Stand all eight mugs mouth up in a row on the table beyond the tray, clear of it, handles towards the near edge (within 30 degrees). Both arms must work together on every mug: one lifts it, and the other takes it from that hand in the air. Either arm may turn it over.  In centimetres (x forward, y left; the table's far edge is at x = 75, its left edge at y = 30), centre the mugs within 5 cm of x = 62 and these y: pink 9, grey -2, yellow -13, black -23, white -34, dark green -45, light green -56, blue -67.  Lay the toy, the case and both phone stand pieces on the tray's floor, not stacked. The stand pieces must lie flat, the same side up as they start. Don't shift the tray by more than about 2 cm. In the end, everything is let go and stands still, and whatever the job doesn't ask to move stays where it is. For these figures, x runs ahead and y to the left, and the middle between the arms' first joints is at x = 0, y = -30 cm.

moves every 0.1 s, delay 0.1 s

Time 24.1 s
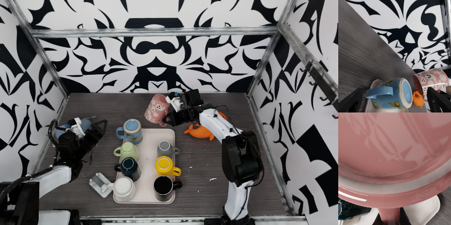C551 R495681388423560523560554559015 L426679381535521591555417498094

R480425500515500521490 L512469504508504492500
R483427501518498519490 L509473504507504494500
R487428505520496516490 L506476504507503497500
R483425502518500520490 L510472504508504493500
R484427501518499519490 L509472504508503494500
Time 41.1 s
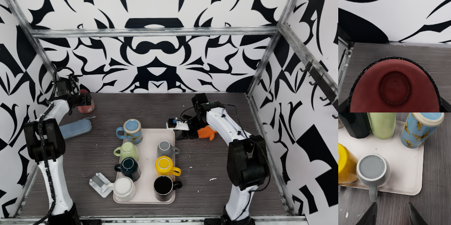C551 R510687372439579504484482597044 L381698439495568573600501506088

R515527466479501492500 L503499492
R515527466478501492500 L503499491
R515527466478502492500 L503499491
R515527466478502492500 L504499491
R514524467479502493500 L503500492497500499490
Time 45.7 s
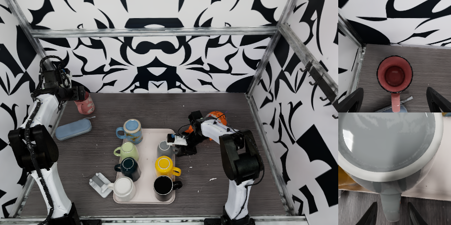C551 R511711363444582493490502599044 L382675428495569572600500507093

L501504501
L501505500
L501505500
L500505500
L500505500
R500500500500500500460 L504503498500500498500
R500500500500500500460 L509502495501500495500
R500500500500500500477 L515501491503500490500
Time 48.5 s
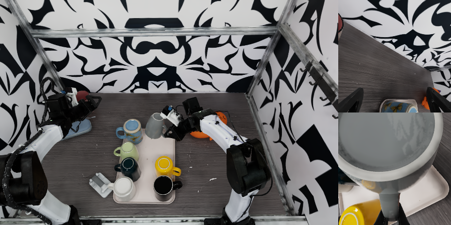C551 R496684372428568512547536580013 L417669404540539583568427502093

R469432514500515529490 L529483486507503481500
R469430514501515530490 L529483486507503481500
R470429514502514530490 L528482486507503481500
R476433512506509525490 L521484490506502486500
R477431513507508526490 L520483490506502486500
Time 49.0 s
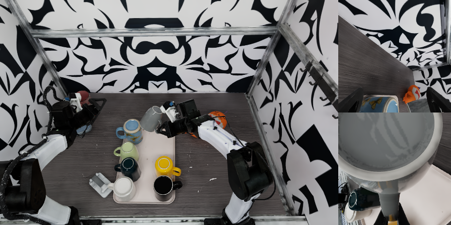C551 R488679374420557520556558559013 L426667399549527583552414497093

R477429514507509527490 L521483488506502485500
R475429513506510529490 L525485484506503484500
R479431511510507525490 L520487488505503487500
R480428513511508525490 L519485489505502487500
R480427515510509526490 L520484488506502485500
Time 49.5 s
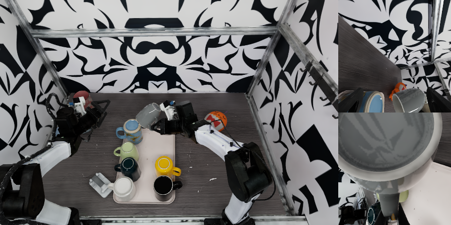C551 R482676375415547525553574541013 L433664395553516583538408494093

R484430514513507523490 L517487489505502488500
R483431514512508524490 L518487488505502487500
R482433514511510526490 L518485487505502486500
R480434515508512529490 L523486484505502483500
R478436516507512530490 L525485483505502482500
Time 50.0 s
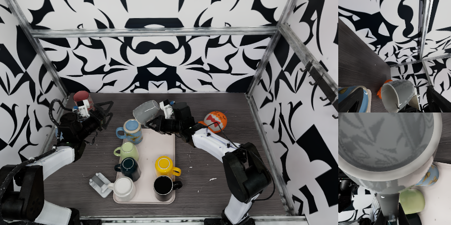C551 R476672376412536532545586526013 L441663390559506580523403490093

R479438517507512530490 L522483485505501482500
R485441517510510526490 L514484490505500486500
R488444515511509524490 L510486492505499487500
R490442514512508523490 L509489493504499488500
R490441514514507523490 L510494492503500489500
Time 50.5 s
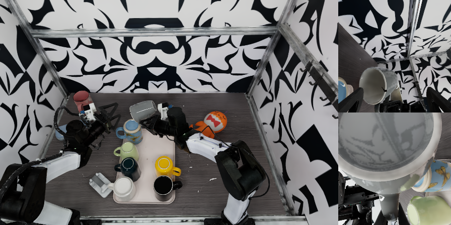C551 R470671379412525540531595509013 L448658386562493578507401486093

R491442512514506521490 L509497494502500491500
R494443510516505519490 L506500496501499492500
R495443509516505518490 L506502497500499493500
R495443508516505518490 L507504497499499493500
R494444508516505518490 L507504497499500493500
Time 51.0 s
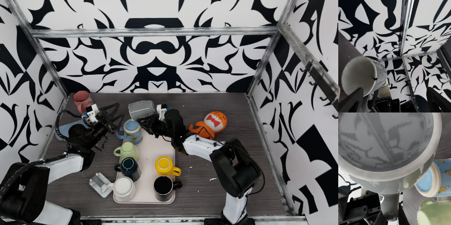C551 R467670380412519544522597502013 L452655384562486577499401483093

R495445507516504517490 L506505497499499494500
R498446507517503515490 L503506499499499495500
R500445507519503514490 L501506499499499497500
R501445506520503513490 L500507500499499498500
R501445506520502512490 L500507500
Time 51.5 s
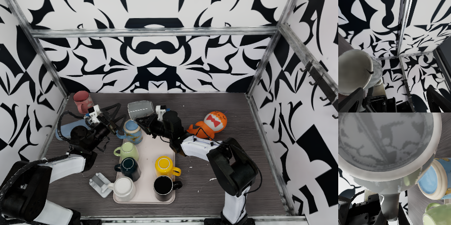C551 R466670380413516546518598499013 L454655383562484576495402483093

R501446505520502512490 L500507500
R500448504519502511490 L500507500
R500451504517501510490 L500507500
R500456503515501509490 L501504500
R500461501513500508490
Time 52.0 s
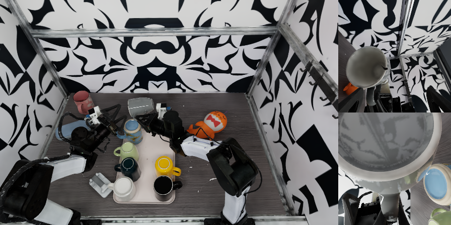C551 R466666382413510548514599505013 L453657383562484577494401484093

R500464501512500507490
R500470500509500506490
R501477499507500504490
R501486499504500503490
R501494499
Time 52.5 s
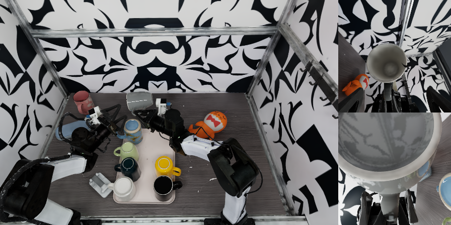C551 R466657382413499548508598516013 L454656383561483577494402484093

hold
R500505500
R500505500
R500505500
R500505500
R500505500
R500505500
R500505500
R500505500
R500505500
R500505500 L509502502
R500505500 L518503504
R500504500 L526502512
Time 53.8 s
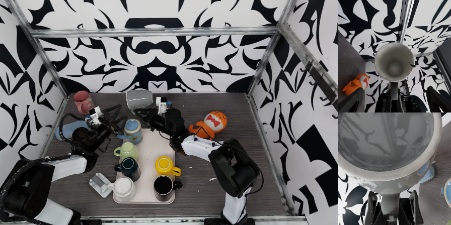C551 R466656382413498548507598517013 L456658382562485577494401486093

R500504500 L526495519
R500503500 L516488519504497499500
R500502500 L508485521504496499500
L503486522503496500500
L504486524503497500500
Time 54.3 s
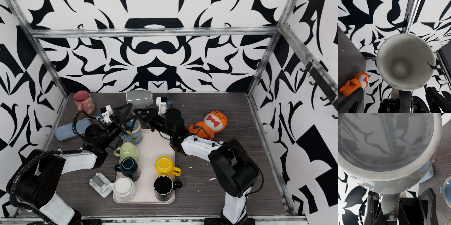C551 R466656382413499548508598516013 L464659388562485577493401486093

L504489520502498501500
L502493517
L501495514
L500494514
L499493514
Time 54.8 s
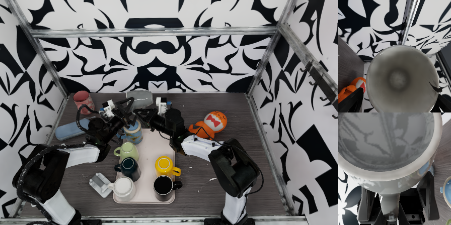C551 R466657382413499549508598516013 L466657393562484577493401485093

L498493514
L499493514
L498493511
L497494509
L496495506
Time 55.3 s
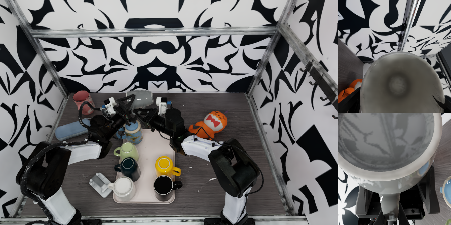C551 R466657382413499549508598516013 L467657396562484577493401485093

L496495506
L496495506
L496495506
L496495506
L496495505
L496495504
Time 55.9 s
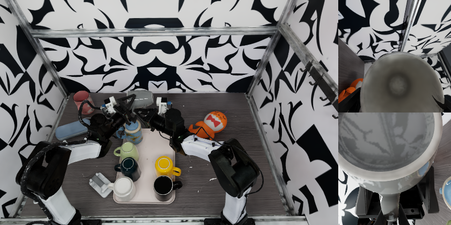C551 R466657383413499550508598516013 L467657397563485576495401486093

R499501498 L495495504502498499500
R499501498 L495495503502498499500
R499501498 L495495503502498498500
R498501498 L495495503501497498500
R498501498 L495495502501497498500
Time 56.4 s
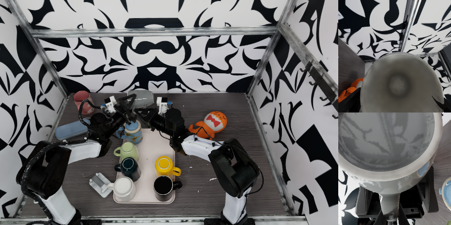C551 R466657383413499550508598516013 L467657397564485576495401485093

R498501498 L495495502501497498500
R498501498 L495495502501497498500
L499497500
L510502493500504500500
R501501503 L513504492499506501500
R502501503 L513505492499506502500
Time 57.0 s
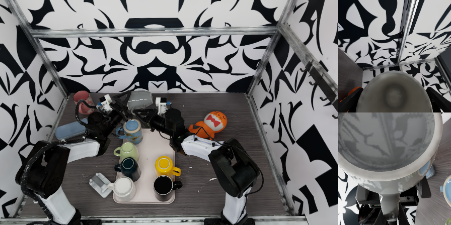C551 R465657381412499547507598516013 L462654400557482580494402483093

R502501503 L511505493499505502500
R501501502 L508505494499504501500
R501501502 L504505497499503501500
R501501502 L501505498
R501501502 L500505499
